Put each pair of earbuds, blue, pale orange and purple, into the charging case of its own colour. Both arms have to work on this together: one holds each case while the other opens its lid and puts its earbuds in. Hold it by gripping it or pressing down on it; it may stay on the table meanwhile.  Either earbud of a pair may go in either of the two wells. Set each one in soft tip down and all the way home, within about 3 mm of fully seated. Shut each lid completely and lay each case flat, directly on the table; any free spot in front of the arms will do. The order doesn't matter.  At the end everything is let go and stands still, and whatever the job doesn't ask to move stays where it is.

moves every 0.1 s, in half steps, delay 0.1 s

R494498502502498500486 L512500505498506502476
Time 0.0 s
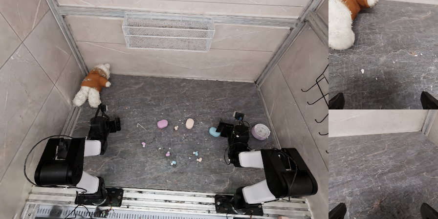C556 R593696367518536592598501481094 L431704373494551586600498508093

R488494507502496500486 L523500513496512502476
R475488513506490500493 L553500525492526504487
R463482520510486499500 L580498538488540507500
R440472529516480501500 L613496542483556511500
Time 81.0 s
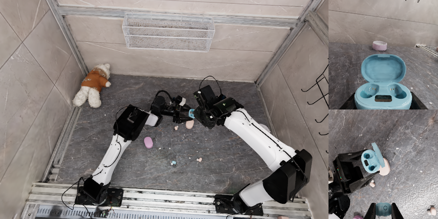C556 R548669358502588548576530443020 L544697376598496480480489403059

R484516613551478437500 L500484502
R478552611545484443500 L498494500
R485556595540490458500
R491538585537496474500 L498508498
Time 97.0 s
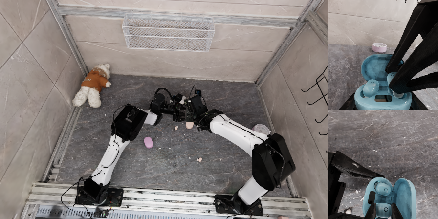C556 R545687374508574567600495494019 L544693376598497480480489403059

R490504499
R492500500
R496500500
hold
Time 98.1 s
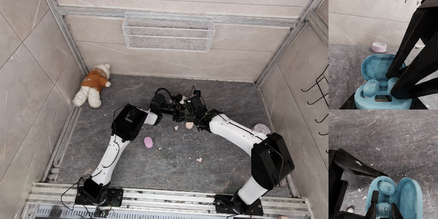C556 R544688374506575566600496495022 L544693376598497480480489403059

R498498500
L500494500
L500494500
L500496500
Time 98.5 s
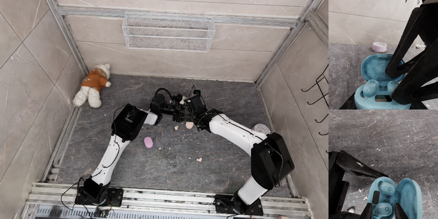C556 R543688374505575566600497495029 L544694376598498481480488403059

L500496500
R502486496 L500496500
R502472492 L500496500
R507442486 L500496500
R515414479498502502500 L500496500
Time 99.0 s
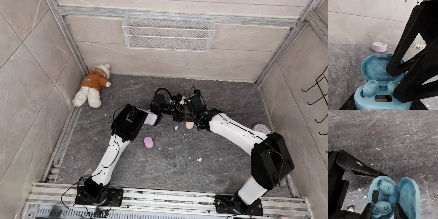C556 R544687374506576565600496495029 L544694376598498480480488403059

R541380480488504507531 L500496500
R563354480481506513531 L502498498
R597394477461510524517 L502498498504500500490
R620452463442512531500 L502500496
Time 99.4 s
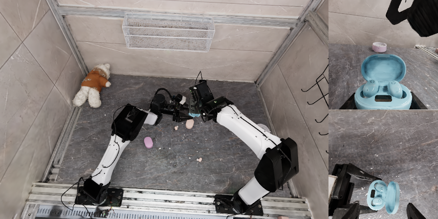C556 R548669375504578562600501492059 L544694376598497480480489403059

R605550452430508534500 L502502496506500500490
R573616452428504536500 L502502496506500500490
R524654457440498531500
R490650463455496527500
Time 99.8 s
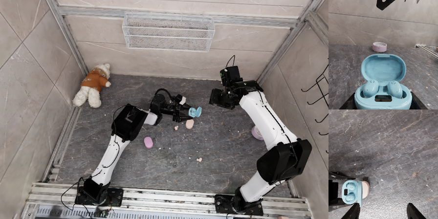C556 R568666375498589545597512479059 L544694376598498480480491402059

R472606473475494519500
R469564492493496514500
R478530503503498510500
R484518501502498506500
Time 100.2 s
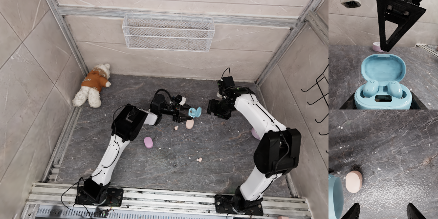C556 R568687371489596526596517477059 L544694375598498480480492402059

R488510499
R488510495
R490510493
R489510491
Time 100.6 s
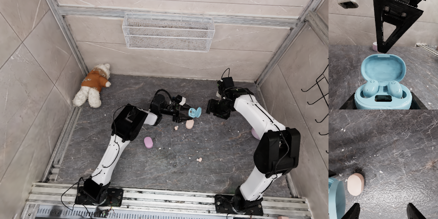C556 R567687372488595528596519478059 L544694375598498480480492402059

R493510490
R496508492
R498502496
hold
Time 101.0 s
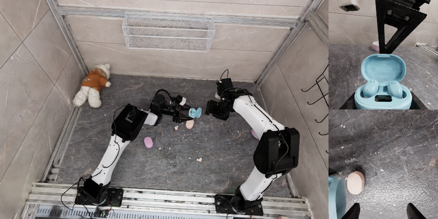C556 R566689371487596526596519478059 L544695375598498480480492402059

L500496500
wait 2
L500496500
L500496500
L500496500
L500496500
L500496500
hold
L500496500
L500496500
L500496500
hold
L500496502
hold
R476504507496500504500
R451508513492498508500
R433506518492498508500
R427504520494500506500
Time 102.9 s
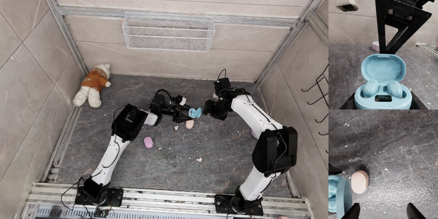C556 R564689371486596525596520478059 L544695375598498480480491402059

R441502515494502502500
R449502513
R468506510
R486508505496504500500
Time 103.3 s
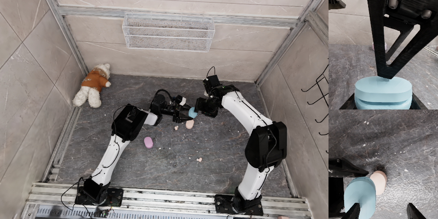C556 R551688374482595524595523480059 L544695375598498480480491402059

R500506504496504500500
R502504508
R487496511
R471488516
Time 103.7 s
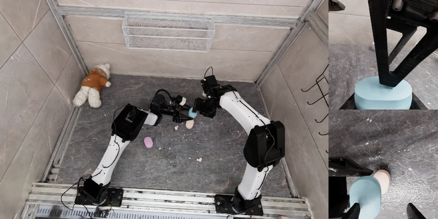C556 R550689373482596523595523479059 L544695375598498480480491402059

R465494516
R467506510
R482526503496504496500
R492538502496504496500
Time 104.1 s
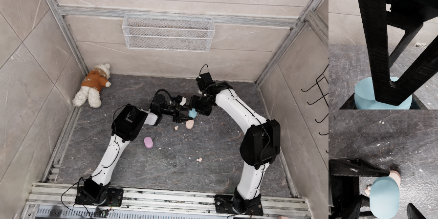C556 R544687375480595524595524480059 L544694375598498480480492402059

R500532506498504496500
R504528506498504496500
R506522508498504494500
R506520508498502494500
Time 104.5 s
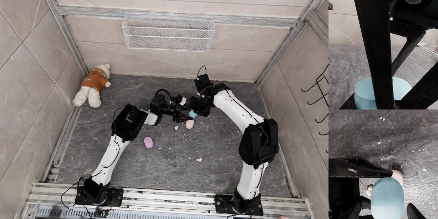C556 R543689375480595523595524479059 L544694375598498480480492402059

R506520506498502494500
R506518506
R504514506
R502506506
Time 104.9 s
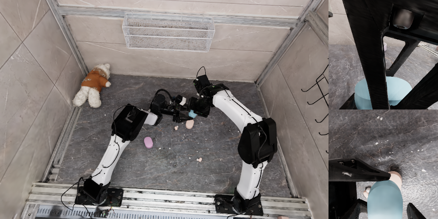C556 R543690375482596522595523478059 L544694375598498480480492402059

R502502504
R500498504
R498496502
R498496502
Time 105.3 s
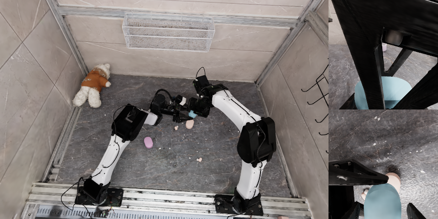C556 R544692375483596522595521478059 L544694375598498480480492402059

R500496502
R498496502
R498496502
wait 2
R500498500500500500476
R500500500500500500476
R500500498500500500487
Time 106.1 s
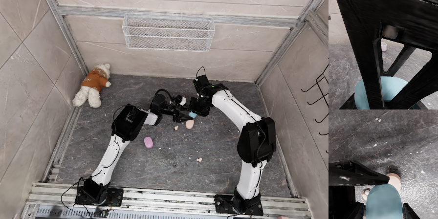C556 R544691376483596523595522478045 L544694375598498480480492402059

R498500498500500502495
R498500498500500502495
R498500498500500502495
R500500498500500502505
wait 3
L500500500500500500521
L500500498500500500521
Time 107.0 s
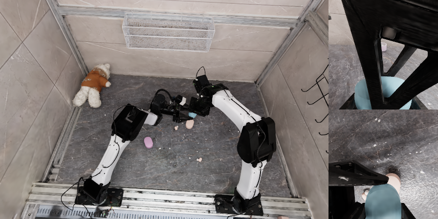C556 R544691376484596523595522478041 L544694375598498480480492402061

L500500498500500500515
R502496500
R502494500
R502494500
R502494500 L498502498
R502494500 L498502500
R502496500 L494502500
R502494500 L492504500
R518492507500504496500 L488504503
R533490516500510492500 L486504503
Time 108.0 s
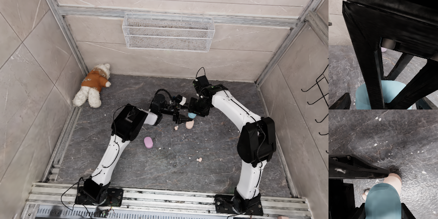C556 R543692376483596522595522478041 L544694375598498480480493402078

R564496532501520484500 L482506501
R595506547501528476500 L478508501
R615536548498534470500 L472508506
R619564543492534468500 L470508510
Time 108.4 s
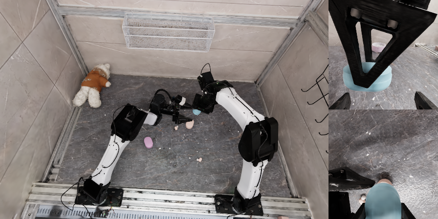C556 R552688380489596526594518470041 L543693375598498479479493402078

R604584532490528468500 L468508510
R590588527490524472500 L470508508
R565584522495518478500 L472508504
R549584519497514484500 L476508503
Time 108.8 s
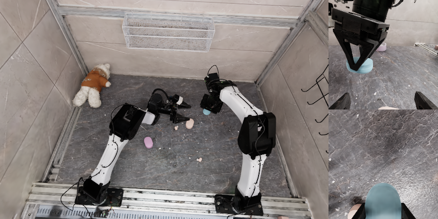C556 R566697384504597522590506457041 L540694376598498480480494402078

R531586510497510488500 L478508503
R520586505495506490500 L480508503
R514574503498504492500 L480508503
R512560505498502494500 L482508503
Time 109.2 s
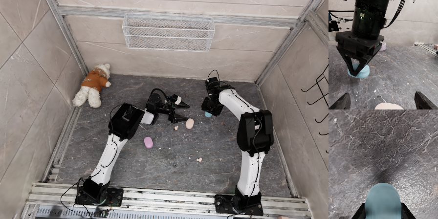C556 R570706386509597522588502453041 L538694376598497479479494402078

R510546503498502494500 L486508505
R510538503498502494500 L488508505
R512534499496502494500 L488508503
R512536495494502494500 L488508505
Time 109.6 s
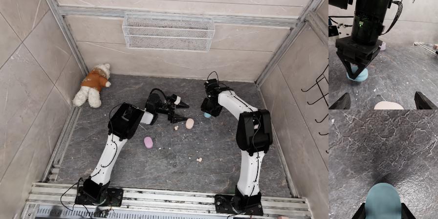C556 R570708387509597523588503453041 L537694376598497479479494402078

R512536493494502492500 L490508505
R512536493494502492500 L490506505
R512532493494502494500 L494506500
R508520496 L498506498
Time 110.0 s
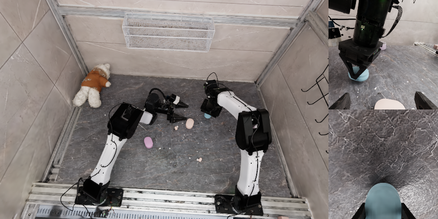C556 R571710387510597522588502453041 L536694377598498480480493402078

R504504500
hold
hold
hold
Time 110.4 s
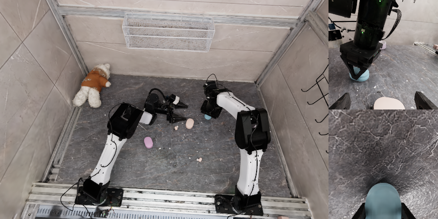C556 R572713386512597521588499452041 L536694376598498480480492402078

hold
hold
R500500500500500500517
R500500500500500500517
R500500500500500500511
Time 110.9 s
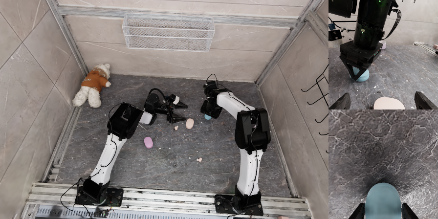C556 R572713386512597521588499452052 L536694376598498480480492402078

hold
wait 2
R500488500 L492500508502496498500
R500476502 L483502515502492498500
R496446500 L460506530504482500500
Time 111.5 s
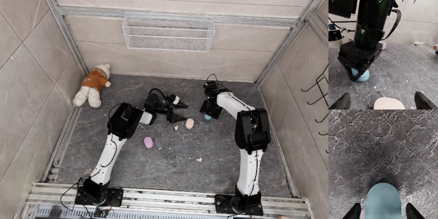C556 R572713386512597520588499452057 L535694376598498480480493402078

R490414501 L434510546504472500500
R449406483500492502513 L408510565508460500500
R410410459496484504513 L392502578516452499500
R372432429492478504507 L388500576518450499500
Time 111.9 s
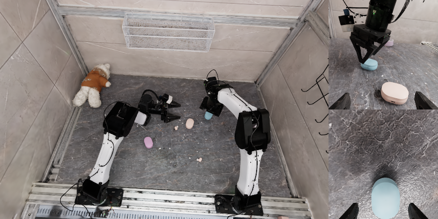C556 R570706387512597520588499452066 L525697382600499492492491401078

R349442416492474506500 L390498570520450501500
R369458421494478508500 L407500555520456501500
R396474432497484510500 L420500545518462503500
R443492453498492508500 L444496531516470503500
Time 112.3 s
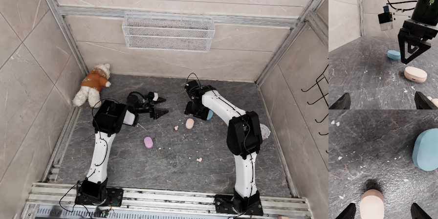C556 R549703377510598516594496465070 L509699390599500513513495401078

R476504473500498506500 L457494524514478503500
R489494491502500508500 L477492517512486501500
R488480501506500508500 L487494515510490501500
R486472503507500510500 L493496510508492500500
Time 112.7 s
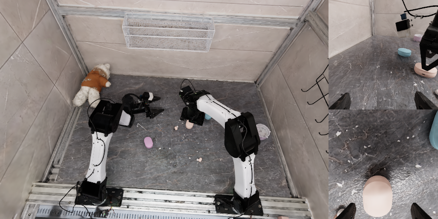C556 R544707371510599513595495468070 L502699394597500524524500403078

R488472501504500508500 L492498508506494500500
R490472497504498508500 L492498506506494500500
R490472497504498508500 L494500506
R492472498504498506500 L494500506
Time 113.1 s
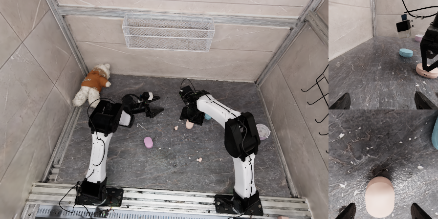C556 R544707371509599513595496468070 L502698394597499525525501403078

R494476500 L494500506
R496488498 L496502504
hold
hold
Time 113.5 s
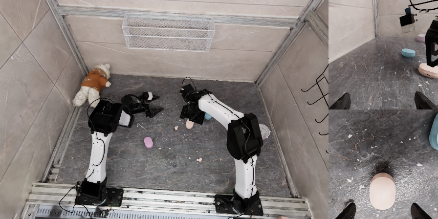C556 R543704371506599516595499468070 L501698395596499527527503404078

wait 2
R500512500
R500522502
R500536500
R498544500
R498544502500502500500
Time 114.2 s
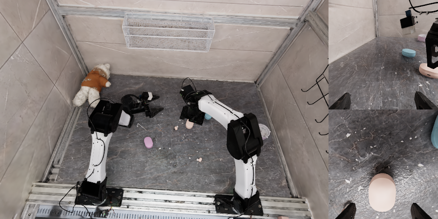C556 R543706371506599515595499468070 L501698395596499528528503404078

R498540504
R498534504
R498528502
R498524500
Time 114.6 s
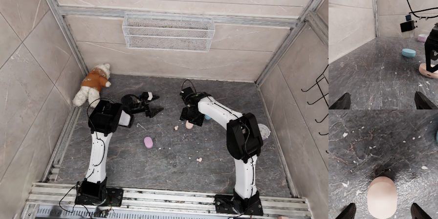C556 R543708371505598517595501468070 L501698395596499528528503404078

R500524498
R500526498
R500526498
R500524496
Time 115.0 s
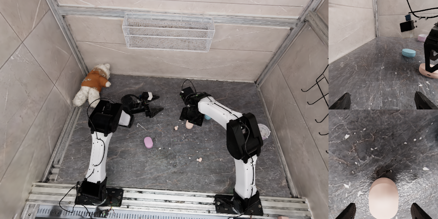C556 R542708371505598517595501467070 L501698395596499528528503404078

R502522496494500496500
R502518496
R500508498
hold
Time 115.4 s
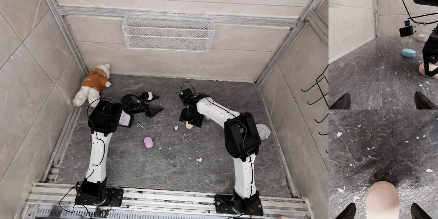C556 R543711371506599515594499467070 L501698395596499528528503404078

R498492502
R498492504
R498492504
R496492504
R498492504
R498496502
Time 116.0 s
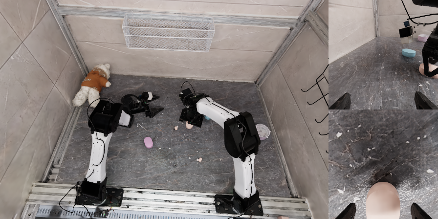C556 R543711371506599515594499467070 L501698395596499528528503404078

hold
hold
R500500500502500500466
R500500500502500500466
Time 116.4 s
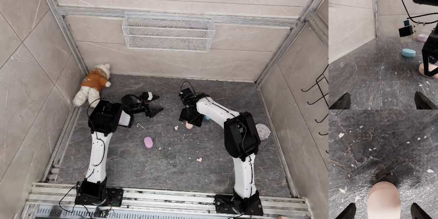C556 R542711371506599515594499467062 L501698395596499528528503404078

R502500500502500500481
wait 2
R504500498
R504500498500502500506
R504500498
R504500498
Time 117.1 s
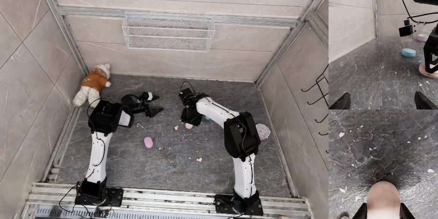C556 R542711371506599515594499467040 L501698395596499528528503404078

R504500498
hold
hold
R502488498 L504500496498502502500
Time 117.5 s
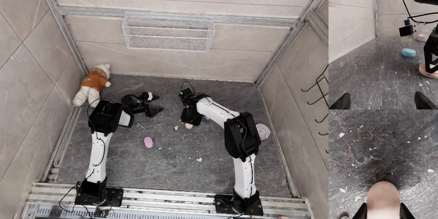C556 R542711371506599516594500467040 L501698395596499528528503404078

R502476500 L506502492498504504500
R496454494500490500500 L513506481498508508500
R491434486498478500500 L516506471499512512500
R476426471500452502500 L525504449499520518500
R462420460502428506500 L534498430499526520500
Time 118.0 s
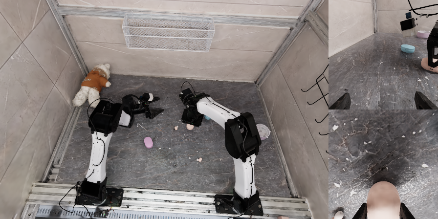C556 R543709369507599513596497471040 L502702394597504526526501403078

R451432443500406508500 L537488412501532520500
R452452429498392506500 L536488400501536520500
R456468422496386506500 L528496388499538518500
R457472420498382508500 L521500381497540516500
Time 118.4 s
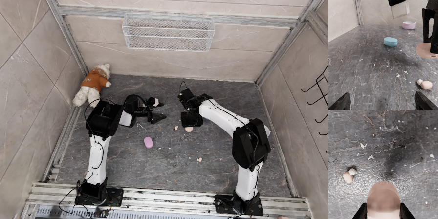C556 R538701360501599514599498512040 L507703383598514512512502401078

R458468422503382510500 L515498375495540512500
R458462424507380514500 L511494371494542508500
R460462424511380515500 L507486367494540504500
R464466422511380517500 L502482366492540500500
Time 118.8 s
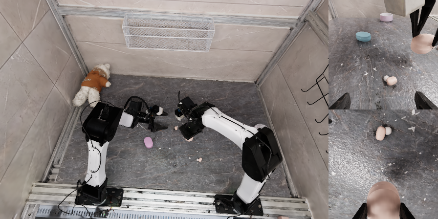C556 R535698345494599510578499562040 L510704367597522495494500400078

R467472418513380517500 L496476364492538496500
R469474418513380517500 L494472364490538495500
R467476420515380519500 L490466364489536491500
R466478424517380521500 L486462365487534489500
